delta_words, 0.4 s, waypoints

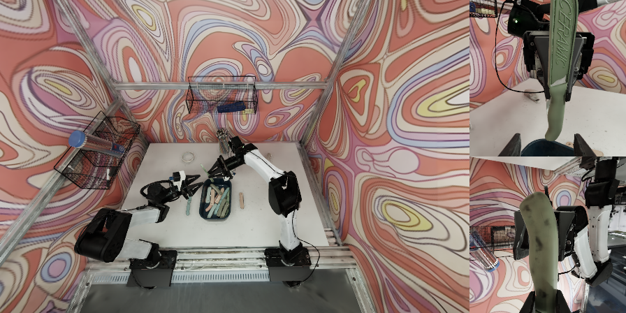R -119 642 422, -89 25 -38, 40 3 -92, 16. L -172 668 408, 89 -9 45, 45 0 -89, 41. Camera 896, -1 77 64, 100 1 0

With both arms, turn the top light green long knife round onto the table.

R right 4 up 27 near 2 tipnear 1 ccw 1 tipleft 5 close 16 L right 5 up 13 near 9 tipaway 4 cw 2 tipright 2 open 1
